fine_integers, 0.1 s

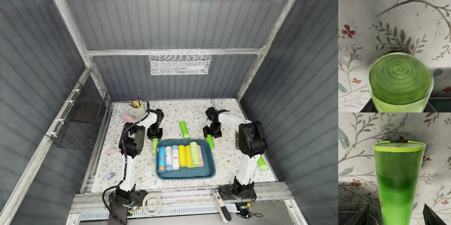R 346 -229 42, -3 1 -100, -4 -100 -1, 72. L 350 157 31, -17 1 -99, -5 -100 0, 39. Camera -124 90 908, 63 -4 -77, -6 -100 0
34555,-22908,4215,-31337,663,524,7159,34953,15722,3094,-31236,791,2620,3874

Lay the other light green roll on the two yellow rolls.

35426,-22750,2766,-31274,657,3,7199,34983,16090,3605,-31241,802,2602,0
